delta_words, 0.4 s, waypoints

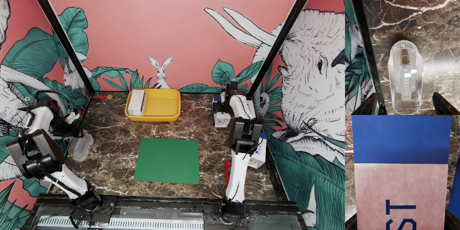R 306 799 636, 1 93 36, 100 0 -3, 94. L -514 746 433, 3 99 11, 100 -2 -9, 79. Camera 878, 0 80 60, 100 0 0

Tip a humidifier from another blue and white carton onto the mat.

R left 2 down 5 away 3 open 1 L left 1 up 13 near 8 ccw 2 tipleft 1 open 1
